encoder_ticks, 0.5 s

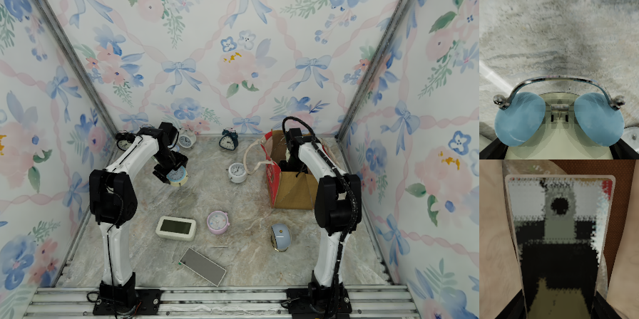R joints 7 117 98 -63 1 7, 425 -260 89, 14 -1 -99, -2 -100 0, 58. L joints -10 125 113 -71 5 -64, 442 209 92, 8 -10 -99, 79 -60 13, 83. Camera -115 -43 877, 63 -1 -78, -1 -100 1
2127,3377,3168,1330,2063,2133,58,1929,3476,3336,1236,2104,1321,83

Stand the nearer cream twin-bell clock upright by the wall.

2124,3396,3127,1368,2057,2133,71,1845,3469,3276,1716,1949,1755,68
